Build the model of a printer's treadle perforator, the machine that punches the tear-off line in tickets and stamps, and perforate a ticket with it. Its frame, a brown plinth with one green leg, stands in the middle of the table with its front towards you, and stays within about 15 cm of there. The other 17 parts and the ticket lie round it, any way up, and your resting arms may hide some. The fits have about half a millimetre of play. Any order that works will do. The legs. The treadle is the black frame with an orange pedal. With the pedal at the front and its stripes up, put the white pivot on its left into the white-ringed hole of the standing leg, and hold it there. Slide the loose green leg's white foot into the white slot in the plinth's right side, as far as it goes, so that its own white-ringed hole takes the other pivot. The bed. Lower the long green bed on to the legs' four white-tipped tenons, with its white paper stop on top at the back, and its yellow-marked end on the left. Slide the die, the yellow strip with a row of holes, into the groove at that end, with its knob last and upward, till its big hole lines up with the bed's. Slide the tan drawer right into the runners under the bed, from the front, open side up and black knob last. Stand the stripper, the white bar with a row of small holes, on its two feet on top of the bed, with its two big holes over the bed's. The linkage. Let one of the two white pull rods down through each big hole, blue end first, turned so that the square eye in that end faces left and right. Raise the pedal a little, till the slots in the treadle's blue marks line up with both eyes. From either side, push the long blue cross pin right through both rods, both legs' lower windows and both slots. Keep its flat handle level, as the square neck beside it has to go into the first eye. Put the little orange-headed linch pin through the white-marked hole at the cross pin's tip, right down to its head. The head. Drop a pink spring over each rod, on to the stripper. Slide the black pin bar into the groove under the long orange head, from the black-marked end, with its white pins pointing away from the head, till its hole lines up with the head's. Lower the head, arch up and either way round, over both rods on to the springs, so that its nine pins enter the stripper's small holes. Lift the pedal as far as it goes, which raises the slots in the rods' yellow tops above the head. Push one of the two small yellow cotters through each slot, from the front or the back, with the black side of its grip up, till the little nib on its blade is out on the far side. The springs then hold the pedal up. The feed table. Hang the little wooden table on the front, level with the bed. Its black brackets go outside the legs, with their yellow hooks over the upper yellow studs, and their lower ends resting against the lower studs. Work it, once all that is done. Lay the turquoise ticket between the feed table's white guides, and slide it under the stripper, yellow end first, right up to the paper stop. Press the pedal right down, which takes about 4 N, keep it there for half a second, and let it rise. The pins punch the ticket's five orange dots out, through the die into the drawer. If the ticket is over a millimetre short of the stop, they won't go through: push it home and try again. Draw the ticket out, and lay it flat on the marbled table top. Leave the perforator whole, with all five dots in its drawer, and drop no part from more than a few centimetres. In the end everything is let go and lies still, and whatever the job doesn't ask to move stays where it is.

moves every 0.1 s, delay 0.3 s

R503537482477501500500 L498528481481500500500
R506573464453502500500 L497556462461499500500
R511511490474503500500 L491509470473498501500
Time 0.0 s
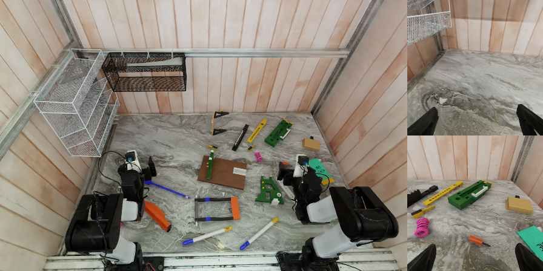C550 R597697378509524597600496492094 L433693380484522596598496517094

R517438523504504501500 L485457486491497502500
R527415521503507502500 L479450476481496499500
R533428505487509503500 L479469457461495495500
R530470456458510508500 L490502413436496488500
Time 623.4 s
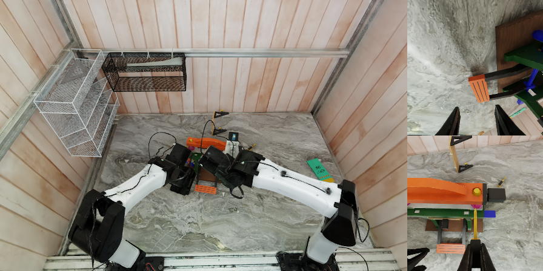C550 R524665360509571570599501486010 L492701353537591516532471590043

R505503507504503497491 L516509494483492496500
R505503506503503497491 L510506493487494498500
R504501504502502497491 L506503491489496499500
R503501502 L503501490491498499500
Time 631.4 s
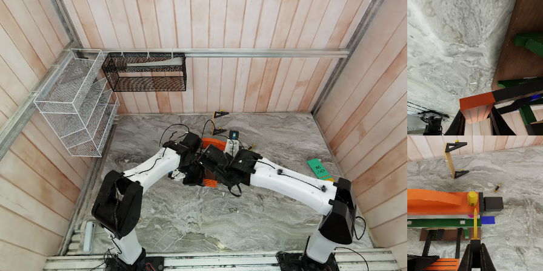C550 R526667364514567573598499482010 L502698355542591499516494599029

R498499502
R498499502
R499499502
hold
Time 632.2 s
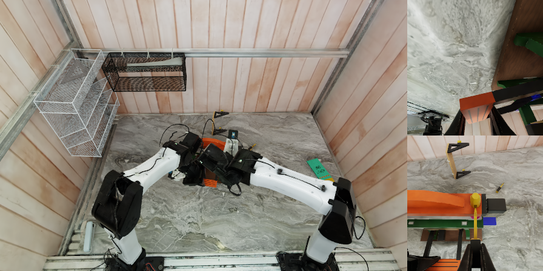C550 R525666364513567573599499484010 L502698355542591499516494599029

R500500502
R500500503
R500500503
R500499503
R500499503
R501499505
R501500506
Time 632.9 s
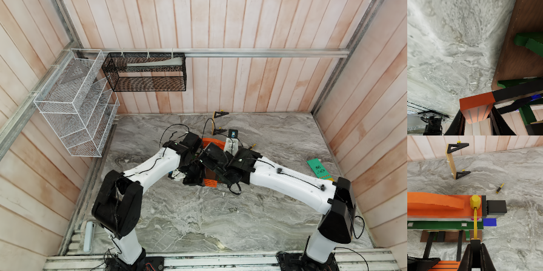C550 R526667365513567573599499483010 L502698355543590499516494599029

R501500507
R500500507
R500499505
R500499503
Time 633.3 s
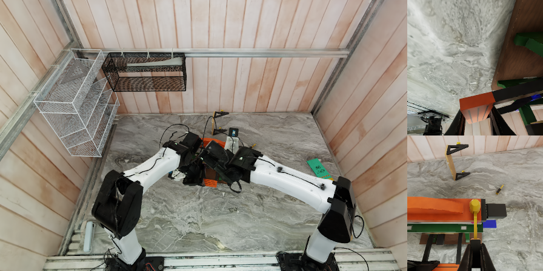C550 R526667367513567573599499483010 L502698355543590499516494599029

hold
hold
hold
hold
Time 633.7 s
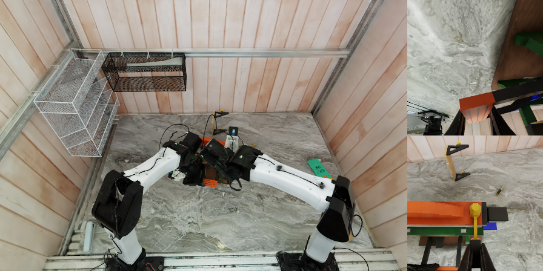C550 R526667368513568573599499484010 L503698355543590499516494599029

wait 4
R499498504
R499498506
R498498509501499501491
R500499509
R501499509501500501491
R502499508
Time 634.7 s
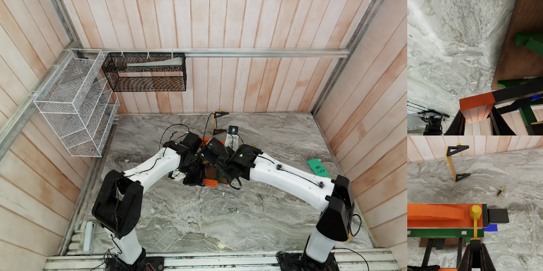C550 R526667369513568573599499483010 L503698355543590499516494599029

R501499506
R501499505
R501499504
R501499504
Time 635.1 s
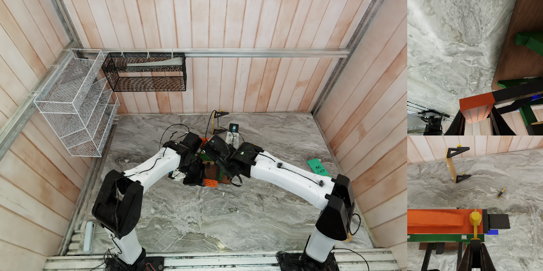C550 R527667371512568572599500484010 L503698355543590498516494599029

R501499504
R501499504
R501499503
R500499503
R500499502
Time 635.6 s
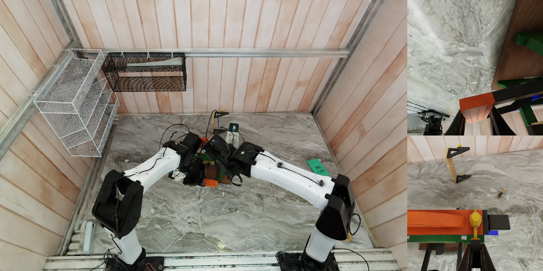C550 R527667372512568572599499484010 L503698355543590498516494599029

hold
hold
hold
hold
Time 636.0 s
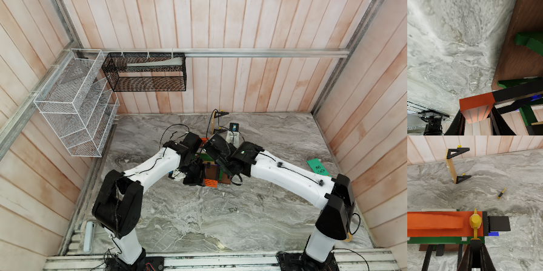C550 R527667372512568573599500484010 L503698355543590498516494599029

L500503499500500501490
L500505498
L500508497
L499510498
L499510498
L499509498
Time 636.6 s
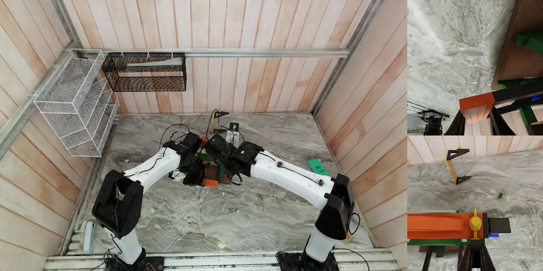C550 R527667373512567573599500484010 L503699355543590498516494599029

L499507498
L499507498
L499507498
L499507498
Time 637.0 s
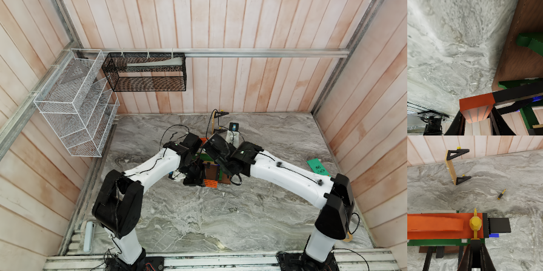C550 R527667373512567573599500483010 L503699355543590498516494599029

L499506499
L499505499
L499505499
L499505499
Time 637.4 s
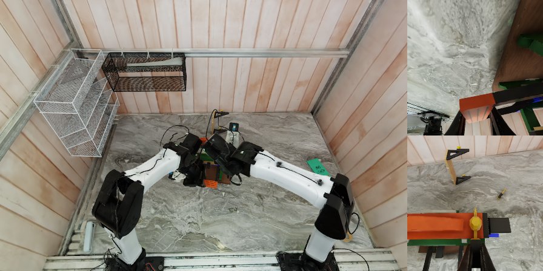C550 R527667373512567573599500483010 L503700355543590498516494599029

L499504499
L499504499
L499504499
L499504499
L499504499
L499504499
L499504499
R501499500500501500514 L499504499
R501499500500501500512 L499503499
R505502496498501497510 L499502499500500501514
R509509491494500494500
R504502484495500496500 L497500499499500502514
R498491480497499499500 L494499496498499503500
